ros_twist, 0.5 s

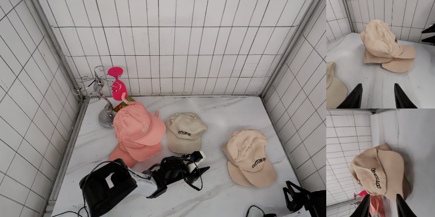R 150 -447 95, 94 16 -31, -31 -4 -95, 39. L 240 -110 133, 40 -89 -21, -91 -40 -1, 45. Camera -96 61 903, 64 0 -77, -1 -100 0

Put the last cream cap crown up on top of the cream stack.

right_twist: {linear: {x: 0.000, y: 0.001, z: 0.001}, angular: {x: 0.00, y: 0.00, z: -0.01}}
right_gripper: {position: 0.040}
left_twist: {linear: {x: 0.088, y: 0.031, z: -0.054}, angular: {x: 0.52, y: 0.39, z: 0.45}}
left_gripper: {position: 0.045}
